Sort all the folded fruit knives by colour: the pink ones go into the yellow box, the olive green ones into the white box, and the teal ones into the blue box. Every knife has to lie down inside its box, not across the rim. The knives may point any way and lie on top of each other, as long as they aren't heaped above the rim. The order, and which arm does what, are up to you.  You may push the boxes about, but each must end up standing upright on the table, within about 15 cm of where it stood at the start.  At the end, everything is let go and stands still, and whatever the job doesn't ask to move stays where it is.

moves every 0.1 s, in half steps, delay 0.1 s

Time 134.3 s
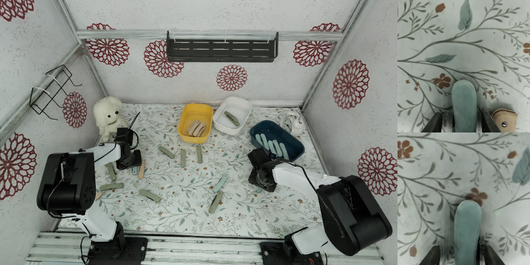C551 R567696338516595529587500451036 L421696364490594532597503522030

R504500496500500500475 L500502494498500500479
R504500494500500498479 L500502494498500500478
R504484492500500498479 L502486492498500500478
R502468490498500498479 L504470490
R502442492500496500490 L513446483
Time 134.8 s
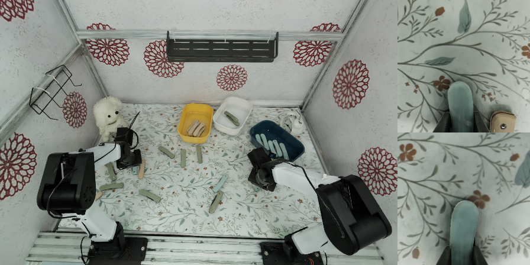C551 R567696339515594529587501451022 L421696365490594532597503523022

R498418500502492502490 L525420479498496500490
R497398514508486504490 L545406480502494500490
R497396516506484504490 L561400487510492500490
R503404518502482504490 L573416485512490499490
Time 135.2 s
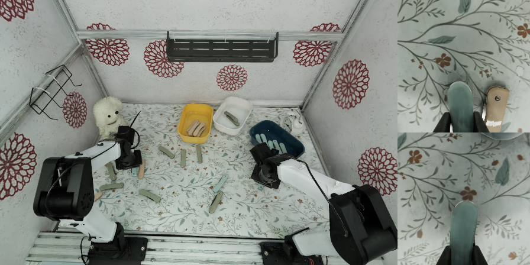C551 R569686338516595528589498454022 L424691359489596526597505523022

R507412522500480504490 L575432481510486498490
R514422535500478504490 L577444481510484498490
R518430545500478504490 L579448484512482497490
R523448555500476506490 L581452486514482497490
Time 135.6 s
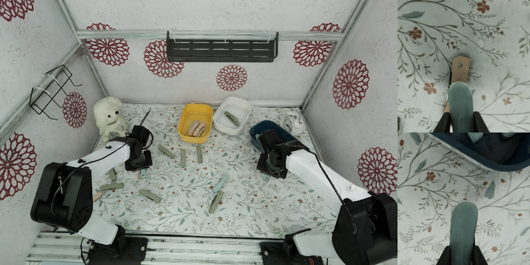C551 R572674342515595528591498459022 L436686354488596524597506525022

R525464563500474506490 L582454488516482497490
R525476567502474506490 L582460488516480497490
R523478573504472506490 L582464488514480497490
R524482579506472506490 L584472488512480495490
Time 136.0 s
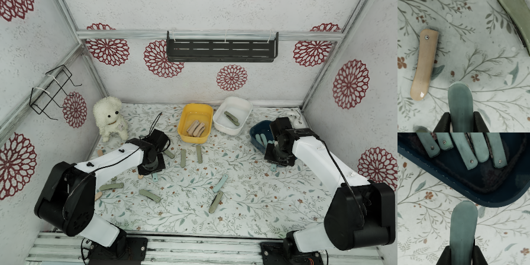C551 R579671351512596526594497466022 L450685349486596525596506529022

R524484583508472506490 L581480486510480496490
R524490587510474506490 L581484484510480498490
R524492589512474505490 L583484484510482498490
R524498591514474507490 L583486484512482495490
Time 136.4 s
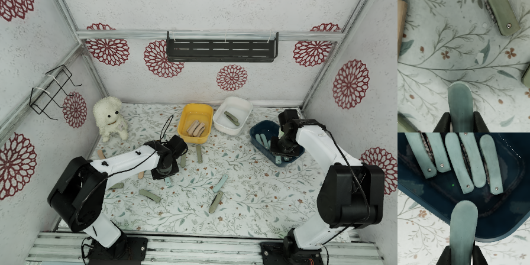C551 R586672360509597524597497476022 L463686345484595525594507534022

R524502591516474507490 L583488484512482495490
R522512587516474505490 L581490482510482496490
R518520583516474505490 L583492482510482496490
R505508566516480505490 L558486489510484496490
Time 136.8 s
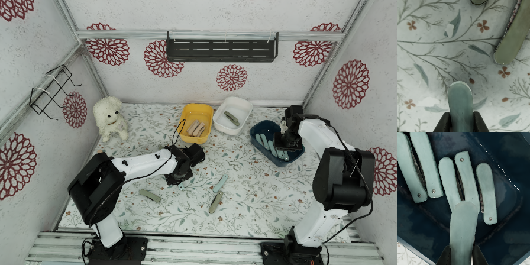C551 R592677369506597524599498483022 L474688342483595526592506537022

R501510558518482505490 L550490492508486498490
R498508554518484505490 L544492492508488498490
R498514552518484505490 L548494494508490498490
R498512542514488505490 L540490492508492498490
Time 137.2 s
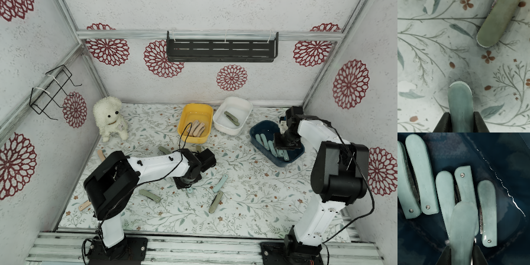C551 R595683374504597525600498492022 L483692339481595525590506543022

R494512536514490505490 L532490497508494496490
R489510531514490505490 L524492501508494496490
R489514527512492505490 L522496501508496498490
R491514524510492506490 L526496503508498496490
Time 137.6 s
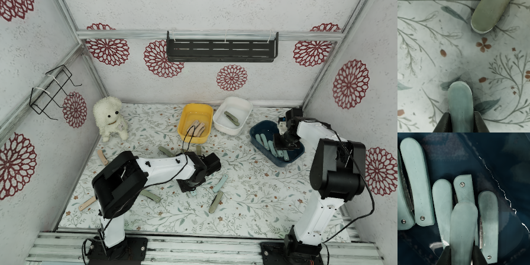C551 R596687376503596527600498495022 L486694337480595525589506546022

R491510524512494505490 L526496503508498496490
R491508524512494505490 L526494503508498496490
R491508524512494505490 L526498501506498496490
R491506526510494506490 L528500501504498494490
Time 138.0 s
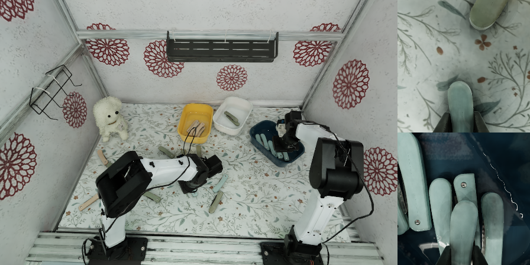C551 R596690376502596527600498497022 L487696337479594526588506547022

R491502524510496506490 L526500499504500494490
R489498523510496508490 L522500499504500496490
R489492521510496508490 L522500499
R489492521510496506490 L522500499504500496490
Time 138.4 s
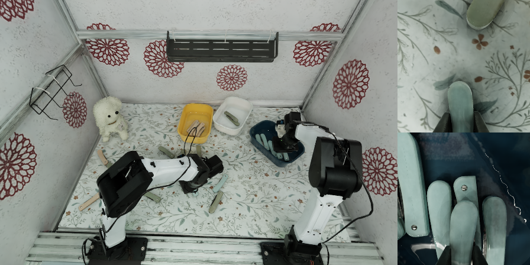C551 R596692377502596527600498498022 L488696337479594527588506547022

R489492519510498506490 L522500499504500494490
R489492519510498506490 L522500497502500494490
R491492516508498506490 L522500497
R493492512506498504490 L520500497
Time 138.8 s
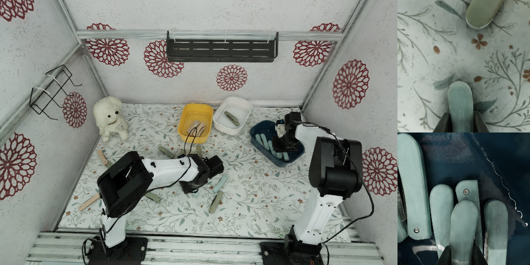C551 R595692378501596529600499498022 L488696337479594527588506547022

R494492508 L514502497
R498494506 L510502498
R500494504 L508500498
R502494502 L506500498
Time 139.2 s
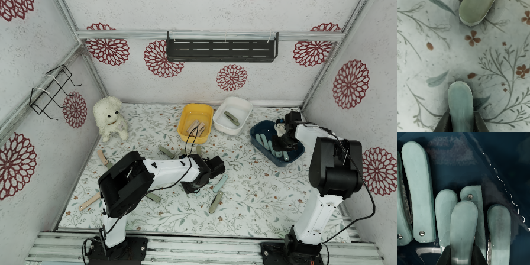C551 R595691379499595531600501499022 L490696337481594528588504547022

R500494502 L504500498
R500496502
R502496502
R502496502
R502496502
R500496502
R500496502
R502496502
R502496502502500500527 L500500498500500500525
R502496502500500500527 L500500498500500500525
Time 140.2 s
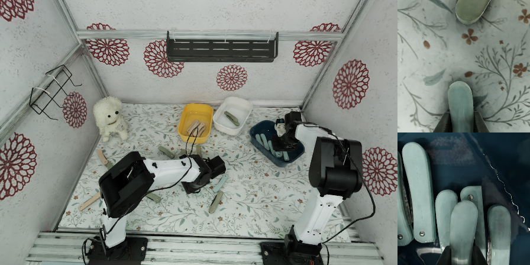C551 R595691379499595531600501499024 L490696337481594528588503547023

R500496500500500500523 L500498498500500500521
R500496500
R498484494 L500486502
R498468490 L500472502
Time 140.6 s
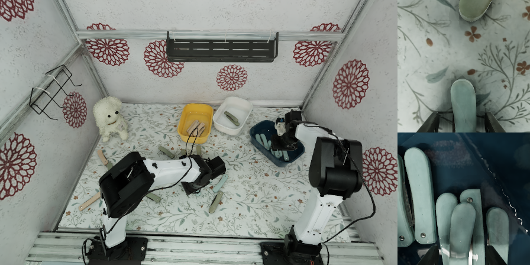C551 R595690380499595532600501499048 L490696337481594527588504547045

R491442484498506500500 L492450504502504498500
R485418477500510500500 L482430507504508500500
R470410467500516500500 L461418514508512502500
R458418458498520500500 L447408520510514502500
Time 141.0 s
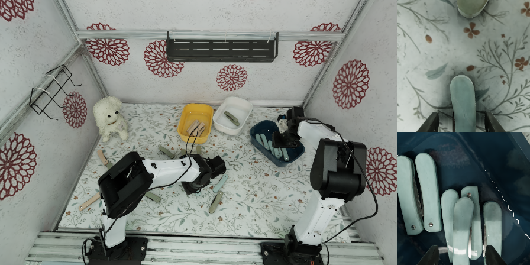C551 R594683379499595533600502497048 L490694336482595526589504546046

R442440449494522500500 L429416529510516502500
R437460443490524500500 L413432530508516508500
R435476439490528500500 L409448528508518510500
R435486437492530498500 L413452528508520510500
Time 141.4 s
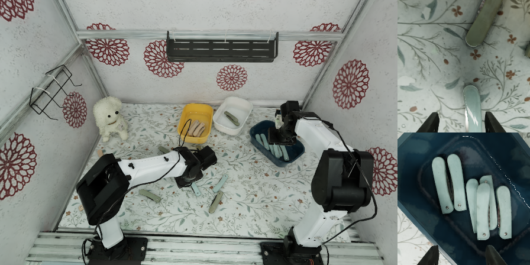C551 R584671374501594534600503491048 L483685340486595530591500541046

R435498433492530498500 L417454530510522508500
R437506435492530498500 L419454534512522505500
R439510439494532496500 L421456534512522505500
R441512441494532496500 L423458533512522503500
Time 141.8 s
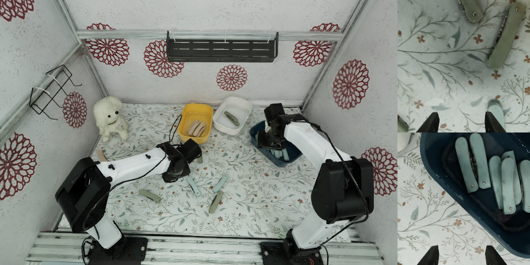C551 R570669366503595532598503482048 L471681344486594532594502535046

R441514441496534496500 L425462533514522503500
R443516440496534496500 L425466533514522503500
R445518442498534494500 L426468535514524505500
R447520444498534494500 L428468537514524505500
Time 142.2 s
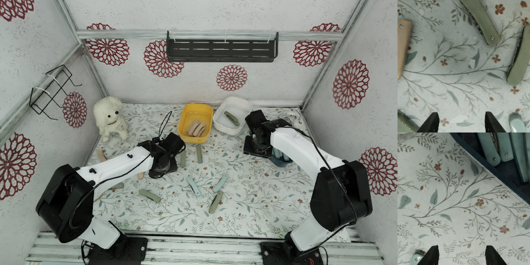C551 R557671359506595530596503473048 L460679348488593534596502528046

R449522444498534494500 L428472535514524505500
R450524446498534492500 L430476535516524505500
R452532446498534492500 L430482535516524505500
R452538448498534490500 L432484535516524505500
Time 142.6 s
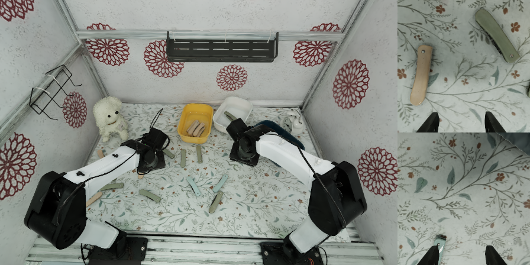C551 R545672353507595530593504464048 L450679352490593536598502522046

R454548450498534490500 L436492537518522505500
R456552452497534488500 L438498537518522505500
R458554456499534488500 L447512534520524505500
R460556462499534488500 L453520534520524505500
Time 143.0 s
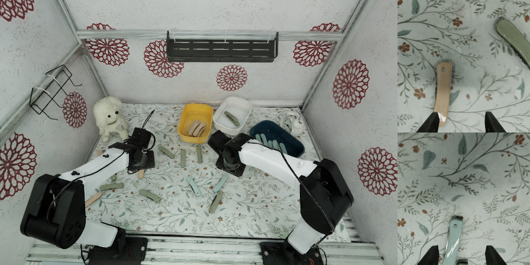C551 R533676345510595529589504455048 L439683356492592538599502515046

R479540477502526490500 L471508529518518505500
R487542485504524490500 L479510527518514505500
R493542488506520492500 L485512527518512503500
R494550490506518490500 L481522521514508503500
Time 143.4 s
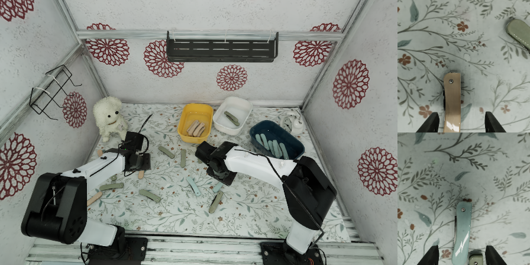C551 R525683339514595526583503445048 L435689359496590543600502506046

R500542490504514490500 L481510519512506505500
R510544492501510488500 L485502521514504505500
R518542493501508488500 L487498521514502503500
R518546493501506486500 L485502515512500503500
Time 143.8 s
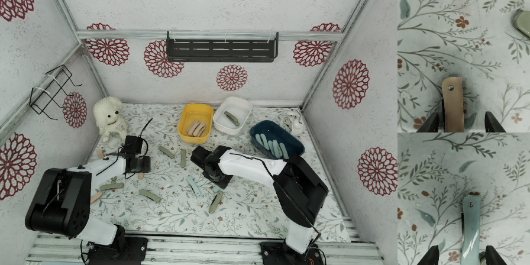C551 R521687339514595527581504441048 L434693359497590544600502503046

R518544493501504486500 L485504513510500504500
R518540493501502486500 L485500513510500506500
R520538493499502488500 L485498513510500506500
R520538493499502488500 L484500511508500506500
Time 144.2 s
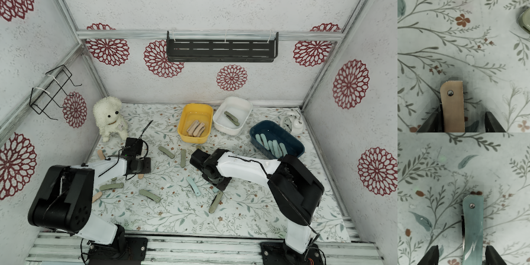C551 R521691339515595527580505440048 L434696360497589545600502503046

R520538493499502486500 L484504507506498504500
R522534491499502486500 L484504503504498504500
R522528491499502486500 L484504499
R524522491499502486500 L484504495
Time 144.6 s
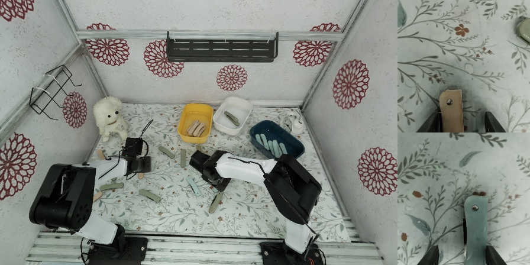C551 R520694339515595527580505440048 L434696362497588548600502503046

R524520491499502486500 L484504493
R524520491499502486500 L484504491
R524520491499502486500 L484504491
R522518491499502488500 L486504491
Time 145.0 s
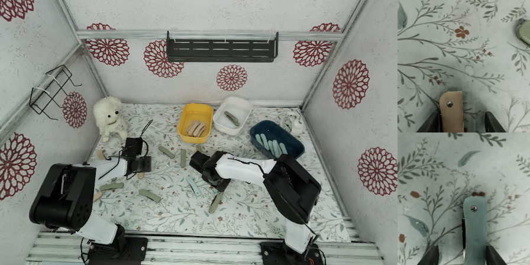C551 R521695339516595527580504440048 L433696363497587549600501503046

R516510495500502492500 L487504489
R510504498 L489504488
R506502498 L489504488
R506502498 L489504488
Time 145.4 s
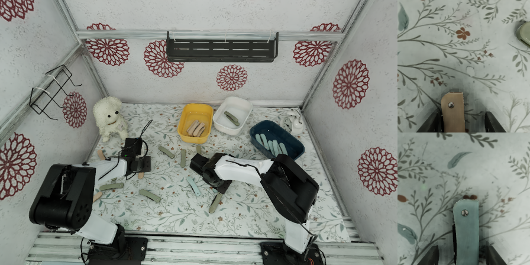C551 R523696338519594528580501439048 L433696363497587550600501503046

R504502498 L491504488
R504502496 L491504488
R504502496 L493504488
R504502496 L494504490
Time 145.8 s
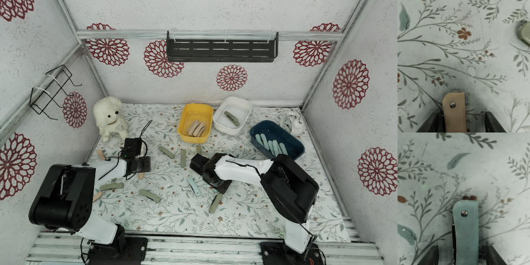C551 R523696338520594528579501439048 L433696363497587550600502502046

R504502496 L496504492
R504502496 L496504492
R504502496 L496502492
R504502498 L496502494
R504502498 L498502494
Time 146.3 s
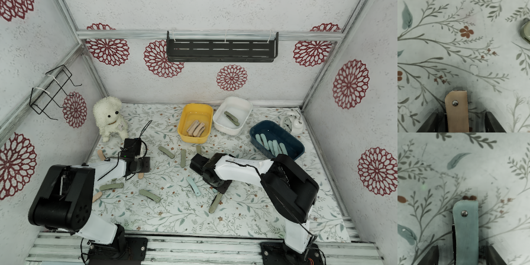C551 R523696338520594528579501439048 L432696362497587549600502503046

R504502496 L500502496
R502502496
R502502496498500498495 L500502498498500500495
R504500498498500498495 L502502498498500500495
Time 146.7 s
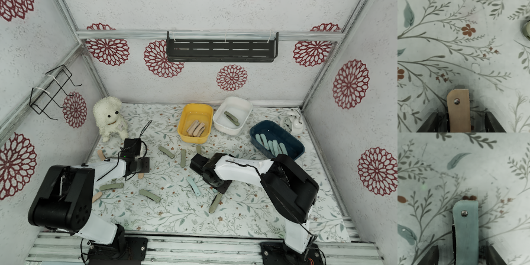C551 R523696338520594528579501439048 L432696362496587549600503503045

R504500498498500498495 L502500500500500500495
R502500496498500498495 L502500500500500500495
R500500496498500498495 L502500500500500500495
R500500498498500500495 L502500502500500500495
